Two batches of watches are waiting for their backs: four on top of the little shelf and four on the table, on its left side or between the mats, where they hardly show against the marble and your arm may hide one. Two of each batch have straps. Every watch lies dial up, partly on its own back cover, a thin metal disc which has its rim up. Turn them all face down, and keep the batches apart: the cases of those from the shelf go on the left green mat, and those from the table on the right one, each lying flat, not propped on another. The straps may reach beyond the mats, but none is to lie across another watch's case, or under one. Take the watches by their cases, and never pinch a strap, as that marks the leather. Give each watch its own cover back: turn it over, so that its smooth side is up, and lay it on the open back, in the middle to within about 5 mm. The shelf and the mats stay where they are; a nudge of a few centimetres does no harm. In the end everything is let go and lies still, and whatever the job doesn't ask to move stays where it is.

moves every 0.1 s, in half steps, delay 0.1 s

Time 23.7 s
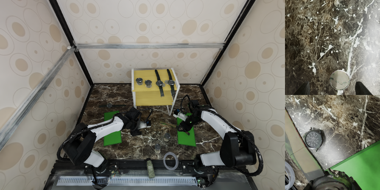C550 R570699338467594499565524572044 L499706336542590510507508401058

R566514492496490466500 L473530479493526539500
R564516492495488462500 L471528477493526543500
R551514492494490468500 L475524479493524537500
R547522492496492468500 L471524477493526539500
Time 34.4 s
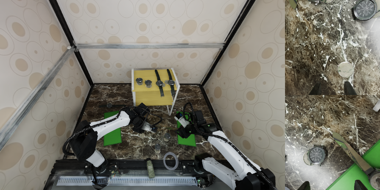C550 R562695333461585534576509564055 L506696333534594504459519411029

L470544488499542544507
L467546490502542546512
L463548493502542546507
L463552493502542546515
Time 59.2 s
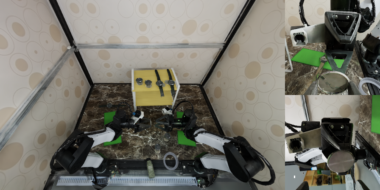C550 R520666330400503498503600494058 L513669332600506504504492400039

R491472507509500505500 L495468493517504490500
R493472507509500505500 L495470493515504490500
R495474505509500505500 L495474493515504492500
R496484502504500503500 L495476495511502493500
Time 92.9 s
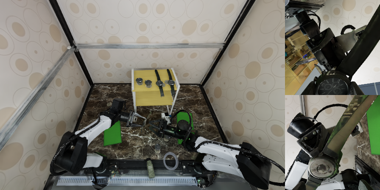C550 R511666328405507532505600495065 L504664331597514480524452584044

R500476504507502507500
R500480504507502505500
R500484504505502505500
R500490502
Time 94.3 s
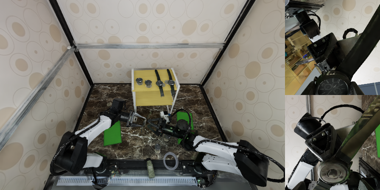C550 R508663329406502533502600498065 L504664331597514480524452584044

R485504508
R491502505
R494502503
hold
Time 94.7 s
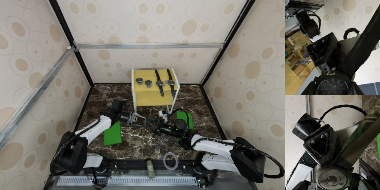C550 R506663330406502533502600498065 L504664331597514480524452584044

hold
R498504500
R498504500
R498504500
R498504502
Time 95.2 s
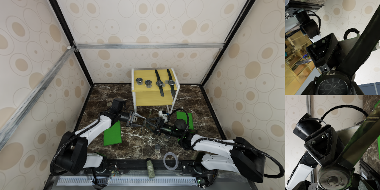C550 R506663330406502533502600498065 L504664331597514480524452584044

hold
hold
hold
hold
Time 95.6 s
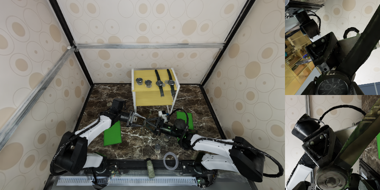C550 R506664330406502533502600497065 L504664331597514480524452584044

R498500500
R494500501
R490500503
R488500503
R488500503
R490500503
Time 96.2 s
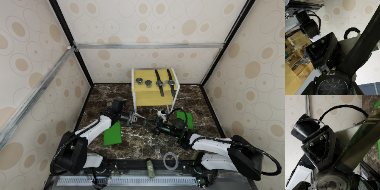C550 R504664331406502533502600497065 L504664331597514480524452584044

R494500503500500500495
R498500502500500500495
R500500500500500500494
hold
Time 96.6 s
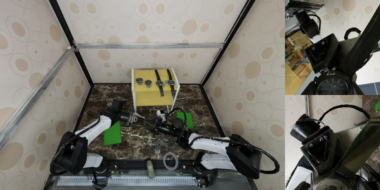C550 R503663331405502533502600497060 L504664331597514480524452584044

hold
hold
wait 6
R500502500500500498495
R500500500500500500495
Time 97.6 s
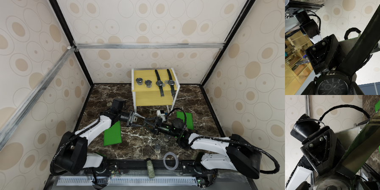C550 R503663331405502533502600497057 L504664331597514480524452584044

R500500500500500500490
R500500500500500500490
R500500500500500500490
R500500500500500500490
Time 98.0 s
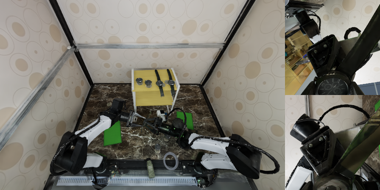C550 R503664331406502533502600497044 L504664331597513480524451584044

R500500500500500500490
R500500500500500500495
R500500500500500500495
R500500500500500500495
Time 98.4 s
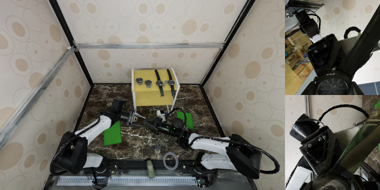C550 R503664331406502533502600497043 L504664331597513480524451584044

R500500500500500500505
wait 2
L500502500500498500514
L500502500500498500511
L500502500500498500507
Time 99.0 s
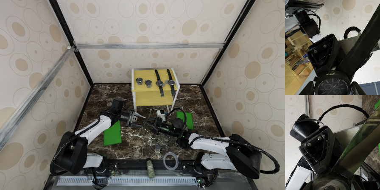C550 R503664331406502533502600497043 L504663331597513480524451584055

L500504498
L500506496
L500504496
R512500497 L486500502
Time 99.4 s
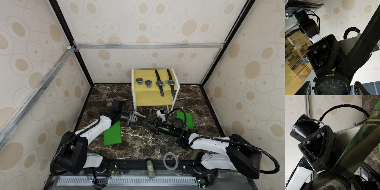C550 R503664331406502533502600497043 L504664331597513480524452584055

R525500491 L473496507
R549502486498502496500 L454498520504498503500
R570510481493504493500 L443494529506500503500
R585526485484506482500 L440506538511500509500
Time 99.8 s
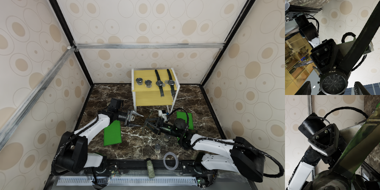C550 R509660330406500535500600499044 L498664337597517485522449584055

R588546491474508473500 L438518534514498512500
R572560493472506469500 L450518518514498512500
R570578497466504466500 L453518524518498518500
R571584501463504462500 L452522536521496524500
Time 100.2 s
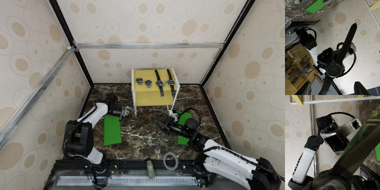C550 R522660331409509541506599492044 L489667344597524491522444580055

R573574503465504464500 L452524548519494526500
R575558501468504468500 L446530553520494528500
R574550499470502469500 L446532555520496530500
R570550497470500471500 L450530553520496528500
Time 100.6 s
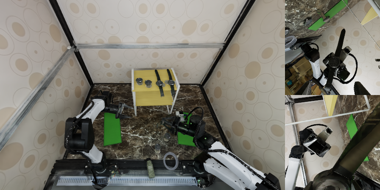C550 R535668336417528547519595476044 L481671353593537499525438574055

R568552496468498472500 L448532555520496530500
R568554496469498474500 L447532557518496532500
R564548496471498475500 L449530559518498532500
R562554498467498476500 L445534561520500534500
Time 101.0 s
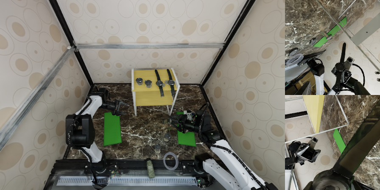C550 R548672341425544550528589464044 L473675362586550507532435569055

R562552496467498476500 L443536561521500536500
R560544499471498477500 L445534559518500534500
R561544501471498479500 L443536561519502536500
R561544501469500480500 L441536562517502538500
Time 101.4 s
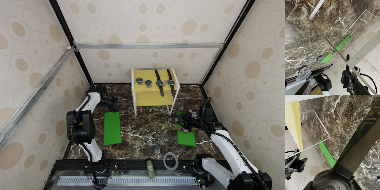C550 R559679345435560546537578449044 L466679371577562514541435564055

R559540503471500479500 L443536559517504536500
R561544507471502477500 L439538560515504538500
R563546508469504478500 L437540562515506540500
R562546509469506478500 L439538560515506538500
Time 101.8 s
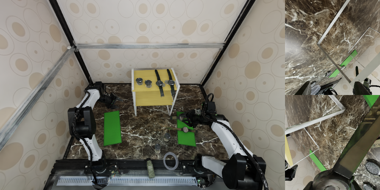C550 R570684351444572541542568440044 L458684380566573518552438559055

R560548513467508478500 L435540560513506541505
R560548515467508476500 L433542559511508541505
R558546515467508478500 L435540558511508541500
R559548517467510478500 L432544557509510541500
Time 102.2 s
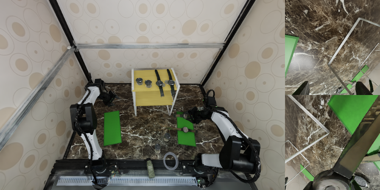C550 R580690359456582536546555430044 L449690389552582522564445554059

R557552519465512478500 L430546553507510543500
R551550518465512478500 L430544553507510541500
R543554525463514476500 L428548549503512544500
R537556526461516477500 L425550548504514546500
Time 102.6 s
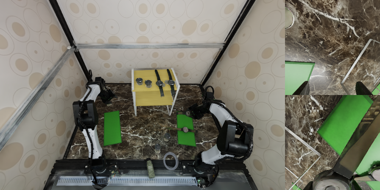C550 R588697367469591529548541423044 L440696397537590524575456550059

R529550519463516480500 L434546538501512542500
R511550509461518479500 L439546526499514544500
R500546498461518479500 L444542519497514543500
R495542493461518479500 L450536518499514542500
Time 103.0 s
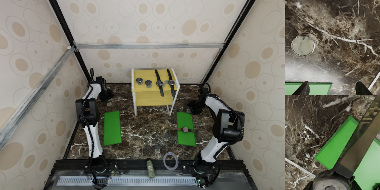C550 R591703377482596521547527416044 L432703401521595522584471546059

R496542482461518479500 L457534513497514541500
R498538470461520479500 L467530506497514539500
R500534464461518481500 L476528503494514535500
R499530460464516484500 L482528500494514531500
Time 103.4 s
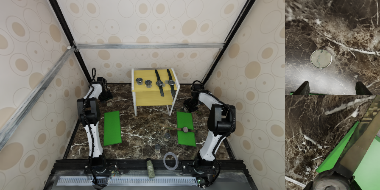C550 R589707381493599513544515411044 L428706403507597522589484542059

R503530457466514486500 L483534496491512527500
R504530453468512488500 L485536492491510523500
R504530453470512490500 L486540488490508519500
R504528453473510491500 L488538487490508517500
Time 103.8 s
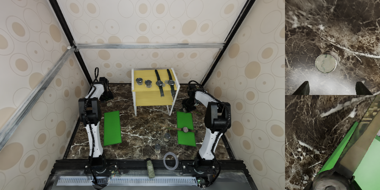C550 R589710381498600508540508409044 L426708402498598521592493540059

R505520455475508493500 L491530491492506513500
R505516455477506495500 L493524495493506511500
R503512457477504497500 L495522495493506509500
R503512457477502497500 L497522492493506507500
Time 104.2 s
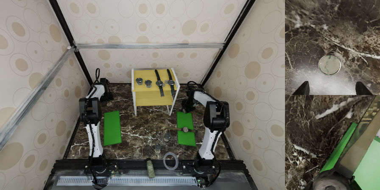C550 R589711381500600507538506408044 L425709402496598521592496539059

R501512458477502497500 L499522492493506507500
R503512455477502497500 L499522492493504505500
R501512458480502498500 L499520492493504505500
R502506466484502500500 L497514494494502503500
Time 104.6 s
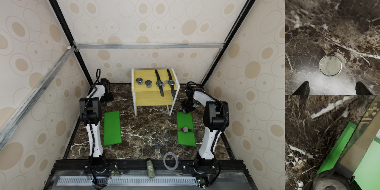C550 R589712379501600502538501407044 L425711402494598519593498537059

R501504476490500499500 L498506496
R502502482492500499500
R501502490 L500496498
R501502494
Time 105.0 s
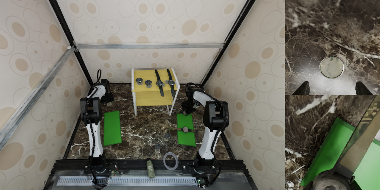C550 R589712376502600497538497407044 L425712402493598518593500537059

hold
hold
L500496502
L500496502
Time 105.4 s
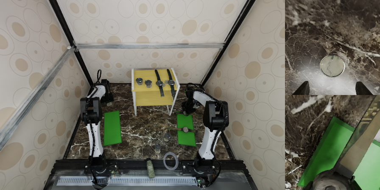C550 R589712376502600497538496407044 L425712401493598517593500537059

L500496504
L500496504
L500496504
L500496504
L500496504
L500496504
L500496504
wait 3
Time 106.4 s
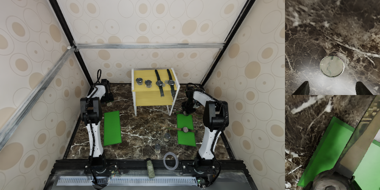C550 R589712376502600497538496407044 L425712401493598517593500537059

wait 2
R500508500502500500507 L498506500
R500516500 L498510502
R500528498 L497520504
R500534498 L495528507
R500528498 L495528505
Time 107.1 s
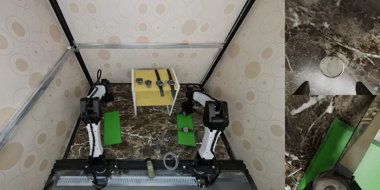C550 R589715376502600498538497407044 L425713402493598518593500537059

R500524498 L495530505
R500518498 L497530504
R500514498 L496528502
R500512498 L496532500
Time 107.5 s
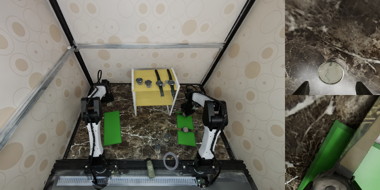C550 R589718376502600498538497407044 L425715403493598518593500537059

R500508496 L496532499
R500506496 L498532498
R499506494 L498534496
R499506494 L497536494
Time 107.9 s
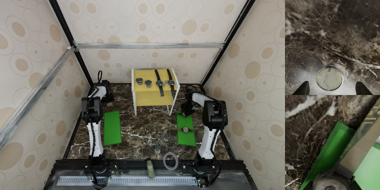C550 R589718376502600498538498407044 L425717404493598519593499537059

R499504494 L497532492496500500495
R500502496 L497528490496500500495
L497524488496500500494
L497522488
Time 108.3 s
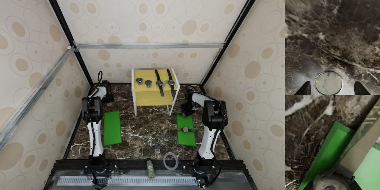C550 R589719376502600498538497407044 L425718405493598519593499537054

L497522488
L497522488
L497518490
L497512494
